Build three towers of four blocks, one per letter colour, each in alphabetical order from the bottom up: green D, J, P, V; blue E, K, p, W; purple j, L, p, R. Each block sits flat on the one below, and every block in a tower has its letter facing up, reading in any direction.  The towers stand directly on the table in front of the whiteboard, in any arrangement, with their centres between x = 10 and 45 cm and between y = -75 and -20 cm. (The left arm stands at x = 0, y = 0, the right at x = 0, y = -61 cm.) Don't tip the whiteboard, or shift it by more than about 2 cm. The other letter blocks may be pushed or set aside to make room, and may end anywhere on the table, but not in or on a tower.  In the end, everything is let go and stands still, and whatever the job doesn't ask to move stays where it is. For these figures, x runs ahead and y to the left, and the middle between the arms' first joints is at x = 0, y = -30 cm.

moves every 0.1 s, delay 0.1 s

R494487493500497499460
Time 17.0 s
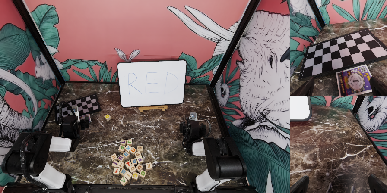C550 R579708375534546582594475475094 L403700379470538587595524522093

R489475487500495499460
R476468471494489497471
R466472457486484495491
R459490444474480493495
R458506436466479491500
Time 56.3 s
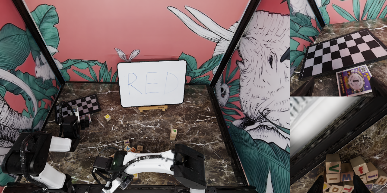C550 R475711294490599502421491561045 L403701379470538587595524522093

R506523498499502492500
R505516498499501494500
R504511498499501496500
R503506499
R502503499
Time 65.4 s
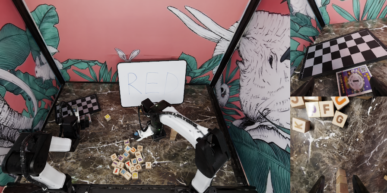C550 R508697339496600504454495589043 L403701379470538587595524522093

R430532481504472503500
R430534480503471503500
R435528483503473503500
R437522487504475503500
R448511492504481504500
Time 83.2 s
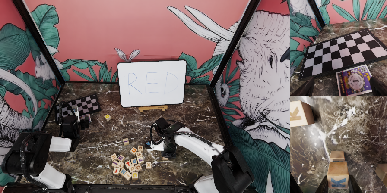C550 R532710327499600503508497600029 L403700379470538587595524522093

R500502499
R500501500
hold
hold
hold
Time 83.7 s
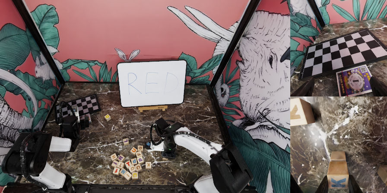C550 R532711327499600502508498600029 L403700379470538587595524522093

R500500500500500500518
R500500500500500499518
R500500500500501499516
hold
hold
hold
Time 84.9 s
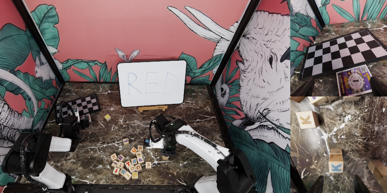C550 R528700327496600506502494600046 L403700379470538587595524522093

R448512475496476495500
R441512477498474497500
R434506481503472503500
R429504484505472506500
R429505483505470508500
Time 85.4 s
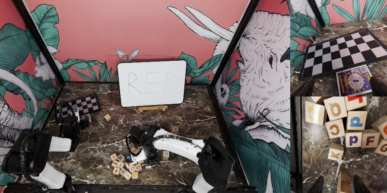C550 R502706314500600500461500592046 L403700379470538587595524522093

R428507483504469508500
R428506483504468507500
R427506482504467507500
R432504483504469506500
R440502484503471505500
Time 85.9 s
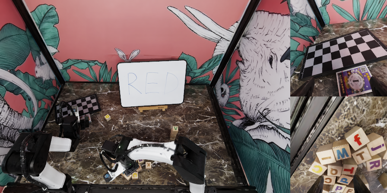C550 R475710304493600502429494570046 L403700379470538587595524522093

R455497489503477505500
R466493492503482504500
R482493496502489502500
R490495498501493501500
R498499499501496500500
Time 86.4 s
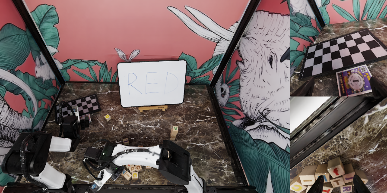C550 R464709302488599502419489557046 L403700379470538587595524522093

R500500499501497499500
hold
hold
R501509498500499497500
R502518498499501494500
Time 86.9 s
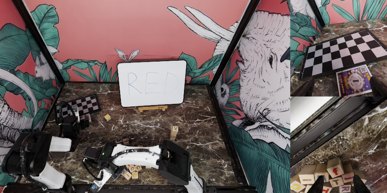C550 R464709302489599502417489555046 L403700379470538587595524522093

R503522499499502493500
R503521500499502494500
R503515502499502496500
R502512504500502497500
R501508506500498498500
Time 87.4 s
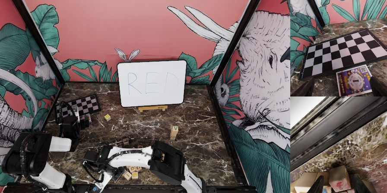C550 R466717301497600501417497555046 L403700379470538587595524522093

R501505507500494499500
R500501507500490500500
R499498507501488501500
R499498507501486501500
R499498508501486501500
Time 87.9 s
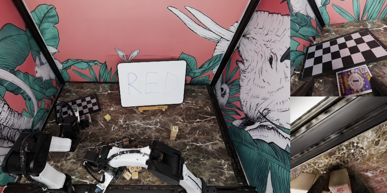C550 R466719301499600500411499545046 L403700379470538587595524522093

R499499506500486501500
R499499504500487500500
R498499503500491500500
R498499503500495501500
R500500503
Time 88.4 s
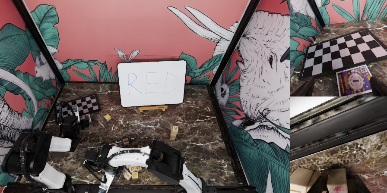C550 R466719301498600500405498532046 L403700379470538587595524522093

R501500503
R500500502
R501500502
R501500502
R500500502
hold
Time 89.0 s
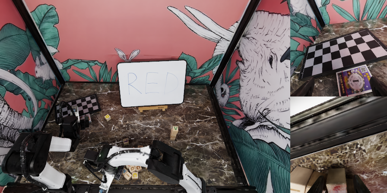C550 R466719302498600500405498531046 L403700379470538587595524522093

hold
hold
hold
R500500500500500500460
R500500500500500500460
R501500500500500500472
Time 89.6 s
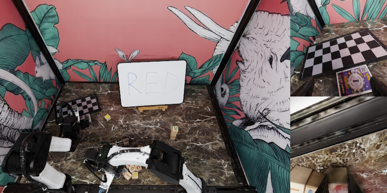C550 R466719302497600500405498531029 L403700379470538587595524522093

R501501500500500499472
R501501500500500499472
R500482500500500501490
R500463500501500503490
R499450500
R498441500501500503490
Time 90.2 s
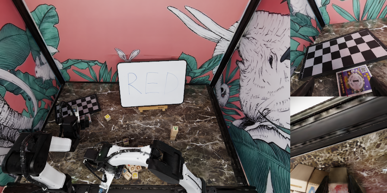C550 R466715302498600500405499531029 L403700379470538587595524522093

R495461495500500500490
R495487490499500496490
R487509481499500494490
R478522473499500494490
R477525474500500497490
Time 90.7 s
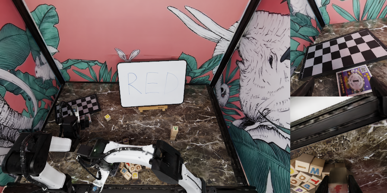C550 R459711299499600499404500530029 L403700379470538587595524522093

R483521480
R490515491500503501490
R491515497501503503490
R494514499501503503490
R497515499
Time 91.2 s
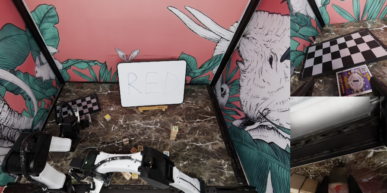C550 R456717295499600500404499529029 L403700379470538587595524522093

R498510499
R497506499
R499505499
R500505498
R501504499
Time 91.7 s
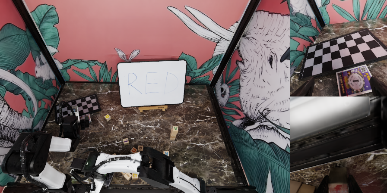C550 R455719295498600500405498530029 L403700379470538587595524522093

R501503499
R501503500
R501503500
R501502500
R501502500
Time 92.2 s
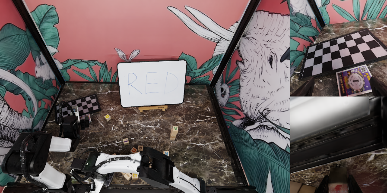C550 R455719295498600500405498531029 L403700379470538587595524522093

R501502501
R501502501
R501502501
R501502500
R501502500
R501502500500500499522
R501502500500500499522
R501502500499500499519
R499496499
R497490499
R497490499
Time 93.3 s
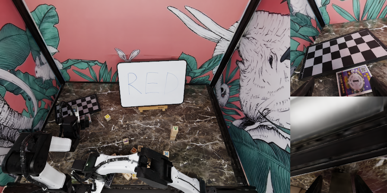C550 R456722295501600500405501531049 L403700379470538587595524522093

R496471499500500504500
R495453499500499506500
R495442501500503507500
R497437503500507507500
R503452506500519505500
R509470510499531503500
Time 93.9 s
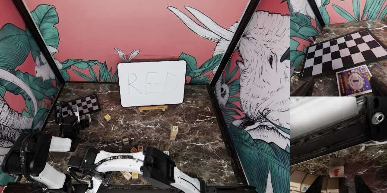C550 R454708295495600501407495536049 L403700379470538587595524522093

R514484516498546503500
R516490522497556504500
R515491524497562507500
R509489524498565510500
R506489523498566511500
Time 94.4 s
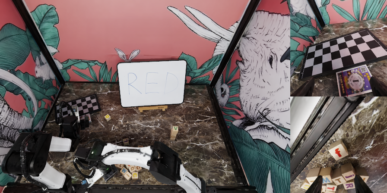C550 R462707305496600503452496588049 L403700379470538587595524522093

R504491522498566512500
R503495521498561510500
R502497519497556508500
R500501515498544506500
R499505511498534504500
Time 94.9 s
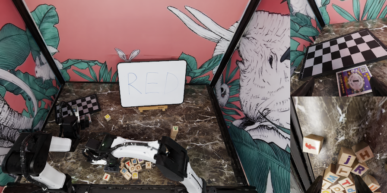C550 R467709312496600505514496599049 L403700379470538587595524522093

R498503506499522503500
R496499504500513503500
R496498503500507503500
R496498503500504503500
R496498503500503503500
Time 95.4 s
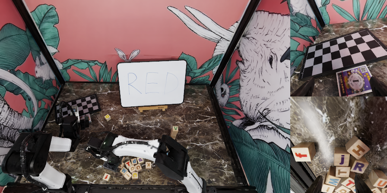C550 R467710313496600505531497595049 L403700379470538587595524522093

R496498503500502503500
R497499502
R498499502
hold
R499497500
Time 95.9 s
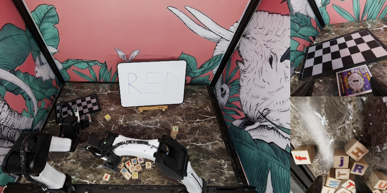C550 R467710314494600505532497595049 L403700379470538587595524522093

R500497500
R500498500
R500498500
R500498500
R500498500
R500498500
R500498500
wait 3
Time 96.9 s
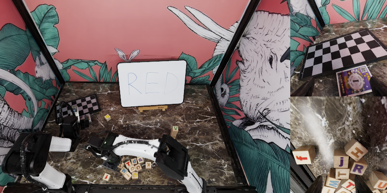C550 R466709314494600505532497595049 L403700379470538587595524522093

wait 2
R501508498500493497509
R501516497500486495509
R497516496500472495506
R494516495501460495500
R490515494502449495500
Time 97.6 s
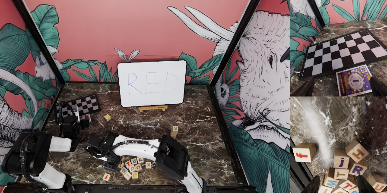C550 R466710314494600505515496599059 L403700379470538587595524522093

R487511493503442497500
R486506492503444498500
R488505492503447498500
R489499495503458500500
R491496496503467500500
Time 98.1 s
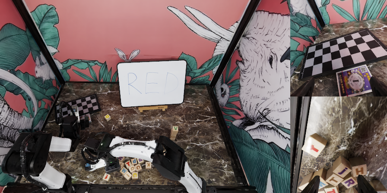C550 R461709311490599504456492590059 L403701379470538587595524522093

R493498496502478499500
R494499496501486499500
R496501496501492499500
R498504496500495498500
R498504496500496498500
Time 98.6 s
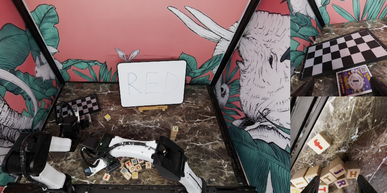C550 R460708311489599504443490581059 L403700379470538587595524522093

R498504496500497498500
R498504497
R498505498
R500506500
R501506500
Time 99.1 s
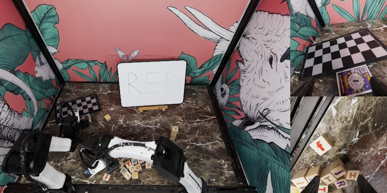C550 R460709310490599504440491580059 L403700379470538587595524522093

R501503500
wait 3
R501509498500500498500
R501519496499501496500
R503524497498501494500
R504526499498502494500
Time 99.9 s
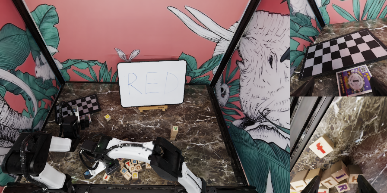C550 R461714309495600503439495579059 L403700379470538587595524522093

R504520503499501495500
R503514505499500497500
R502508507499496499500
R501504508500491500500
R501501508500488500500
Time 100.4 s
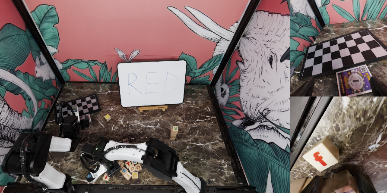C550 R462719309499600501436498577059 L403700379470538587595524522093

R501500509500486501500
R501501509500485501500
R501501509500485501500
R501501508500485501500
R501501508500485500500
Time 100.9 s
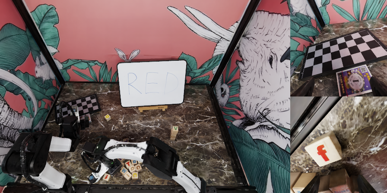C550 R462719310498600501422498563059 L403700379470538587595524522093

R501501508500484500500
R501501508500484500500
R502501506500484500500
R502502504500485500500
R501502503500489500500
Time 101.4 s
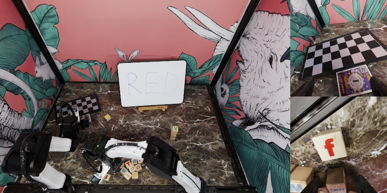C550 R462718311498600501412498547059 L403700379470538587595524522093

R501502503500494500500
R502502503
R502502503
R502502503
R502502503
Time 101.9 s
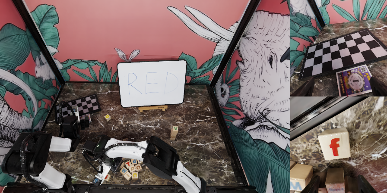C550 R462718311498600501410498543059 L403700379470538587595524522093

R502502503
R502502502
R503502502
R503502500
R502502499
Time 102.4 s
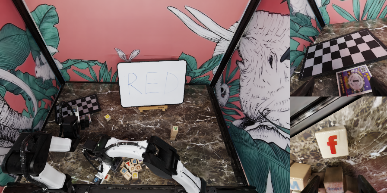C550 R462719312498600501410498544059 L403700379470538587595524522093

hold
hold
hold
R500500500500500499460
R501500500500500499460
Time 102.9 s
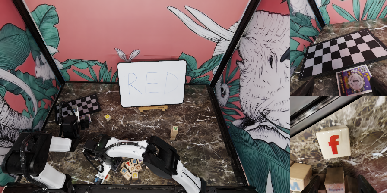C550 R462719312498600501410498544041 L403700379470538587595524522093

R500500500500500499460
R500500500499500500473
R500500500499500500473
R500500499499500500473
R499480500500500501490
R499461500501500503490
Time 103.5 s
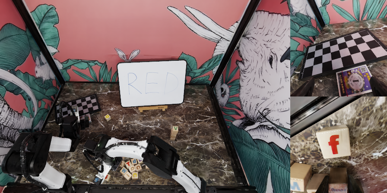C550 R462719312498600500410498544028 L403700379470538587595524522093

R500446502501501504490
R502437503501503504490
R513445514501510505490
R522456524501517505490
R537472536500527503490
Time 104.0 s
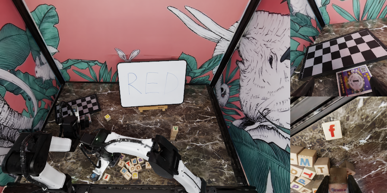C550 R465703318496600502415495552028 L403700379470538587595524522093

R543485544500534502490
R546493546500538502490
R543495547501539503490
R539495549502540505490
R536494550503540506490
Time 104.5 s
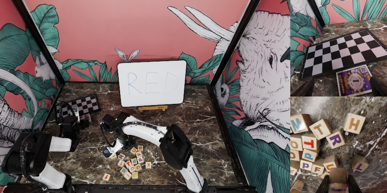C550 R483705336501600500443500582028 L403700379470538587595524522093

R536504550502540504490
R537512549501539502490
R534513545501537502490
R532514542501535501490
R522519531501527501490
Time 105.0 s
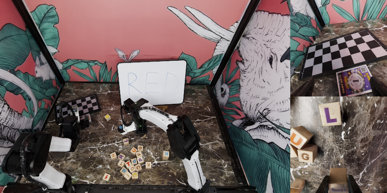C550 R500709357501600501489500599028 L403700379470538587595524522093

R514522523502521502490
R504521513503513503490
R499522507502507503490
R495518504502504502490
R494514503502502503490
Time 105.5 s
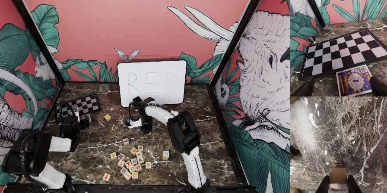C550 R506718362502600500506500600028 L403700379470538587595524522093

R494508502502502503490
R495504501502502502490
R495501501502502502490
R496501501502502502490
R496501501
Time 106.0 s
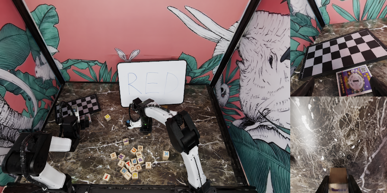C550 R505719363502600501506499600028 L403700379470538587595524522093

R496501500
R497500500
hold
hold
hold
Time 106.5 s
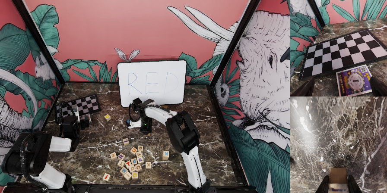C550 R505719363501600502508498600028 L403700379470538587595524522093

hold
hold
hold
R499500500499500500519
R499501500499500500519
R499500500499500500517
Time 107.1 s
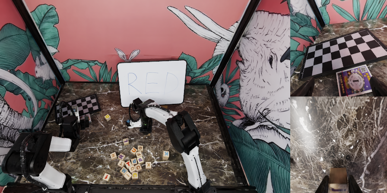C550 R505719363500600503509497600045 L403700379470538587595524522093

hold
hold
hold
R500481500501499501500
R499461502503499503500
R496451501504499503500
